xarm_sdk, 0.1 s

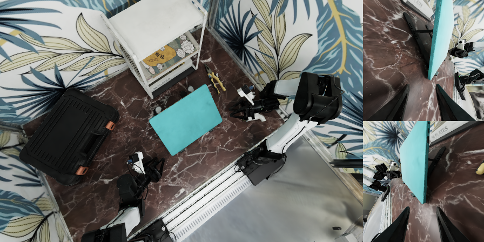R 235 -325 58, 42 84 -35, 52 -53 -67, 53. L 242 84 38, 34 -85 -40, -44 -51 74, 48. Camera 177 24 814, 20 -16 -97, -56 -83 2
right.set_servo_cartesian([235.4, -324.9, 58.0, -117.5, -41.4, -7.4])
right.set_gripper_position(482)
left.set_servo_cartesian([242.3, 83.8, 38.2, 118.1, -33.0, 5.2])
left.set_gripper_position(435)

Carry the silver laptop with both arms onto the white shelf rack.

right.set_servo_cartesian([228.5, -318.0, 63.5, -114.5, -39.1, -9.9])
left.set_servo_cartesian([238.4, 73.3, 57.8, 113.1, -35.9, 4.7])
left.set_gripper_position(445)
